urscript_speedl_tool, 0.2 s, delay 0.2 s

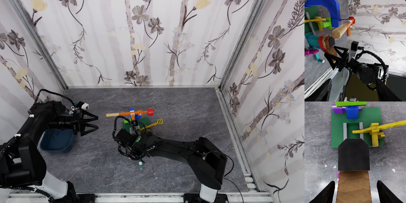R -77 789 372, -9 86 51, 98 0 18, 65. L -258 636 399, 97 23 11, 22 -97 7, 69. Camera 903, 0 77 64, 100 0 0

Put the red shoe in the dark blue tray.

speedl(in_tool([0.000, 0.000, 0.000, 0.00, 0.00, 0.00]), a=5) # right
rq_move(71) # right
speedl(in_tool([0.000, 0.000, 0.000, 0.00, 0.00, 0.00]), a=5) # left
rq_move(57) # left
